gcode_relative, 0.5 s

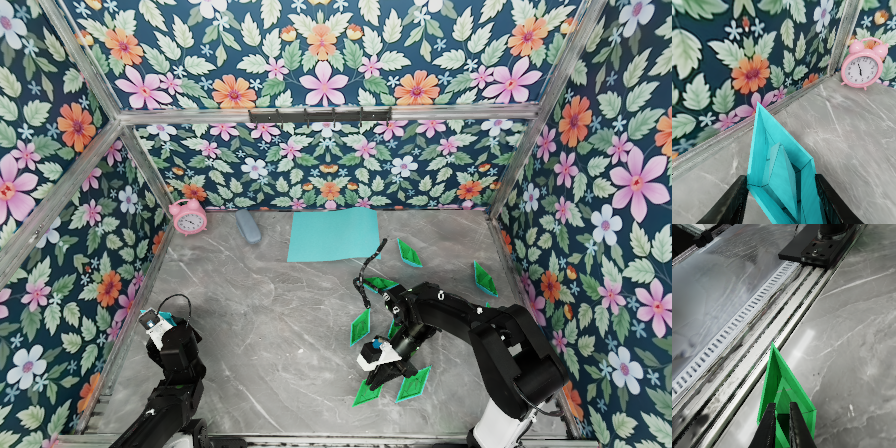R 133 -75 108, -57 62 -54, 80 56 -21, 9. L 254 429 125, 68 67 -30, 71 -70 4, 49. Camera -85 -24 910, 65 4 -76, 2 -100 -3

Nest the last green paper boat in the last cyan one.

T1 G91 G1 X-13.6 Y-13.6 Z5.1 A-0.1 B0.3 C-7.3 S8.2
T2 G91 G1 X10.9 Y-51.1 Z2.8 A-0.1 B0.2 C-14.4 S47.3
